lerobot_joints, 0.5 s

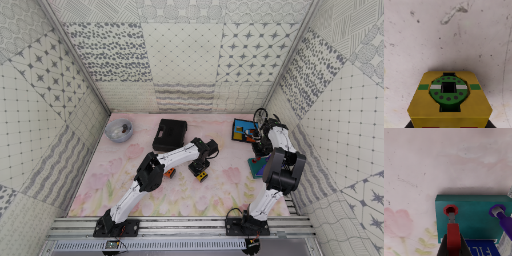R joints -19 106 86 -69 0 -24, 328 -420 92, 0 0 -100, 7 -100 0, 11. L joints -55 141 124 -75 2 -95, 261 -86 26, -6 -1 -100, 64 -76 -3, 52. Camera -106 -40 878, 63 -1 -78, -1 -100 1
{"right_j1.pos": -19.0, "right_j2.pos": 106.5, "right_j3.pos": 85.6, "right_j4.pos": -68.5, "right_j5.pos": 0.1, "right_j6.pos": -23.8, "right_grip.pos": 12, "left_j1.pos": -55.3, "left_j2.pos": 141.0, "left_j3.pos": 124.2, "left_j4.pos": -74.8, "left_j5.pos": 2.3, "left_j6.pos": -95.5, "left_grip.pos": 56}

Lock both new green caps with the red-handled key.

{"right_j1.pos": -19.0, "right_j2.pos": 106.5, "right_j3.pos": 85.6, "right_j4.pos": -68.5, "right_j5.pos": 0.1, "right_j6.pos": -23.8, "right_grip.pos": 0, "left_j1.pos": -55.8, "left_j2.pos": 140.9, "left_j3.pos": 123.5, "left_j4.pos": -73.2, "left_j5.pos": 2.2, "left_j6.pos": -96.1, "left_grip.pos": 99}
